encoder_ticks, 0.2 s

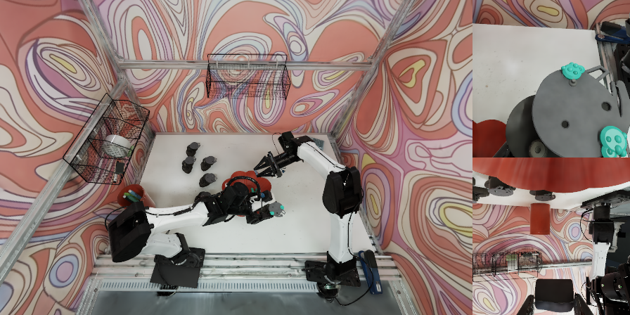R joints 24 123 106 -67 -67 94, 329 12 192, -34 85 -39, -93 -38 -2, 30. L joints -55 72 36 7 19 11, 172 -36 171, 22 -87 -45, -97 -23 -1, 56. Camera -143 55 895, 61 7 -79, 10 -99 0
2323,3449,3249,1281,1290,3122,30,1421,2862,2454,2133,2259,2176,56

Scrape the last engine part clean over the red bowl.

2323,3449,3249,1281,1290,3122,0,1653,2793,2460,1954,2523,2405,15
